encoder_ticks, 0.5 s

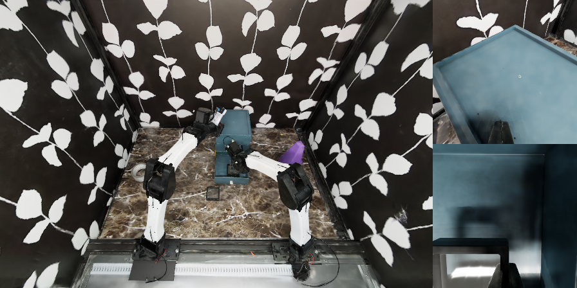R joints 35 119 88 -45 14 35, 393 -80 47, 34 -5 -94, -5 -100 4, 7. L joints -22 122 111 -16 16 10, 554 18 235, 66 -59 -46, -67 -74 0, 0. Camera -113 52 907, 62 -1 -78, 0 -100 1
2445,3399,3055,1536,2203,2445,7,1797,3441,3310,1861,2229,2161,0

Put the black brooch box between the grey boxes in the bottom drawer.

2437,3416,3048,1570,2183,2429,0,1799,3449,3304,1814,2225,2159,0
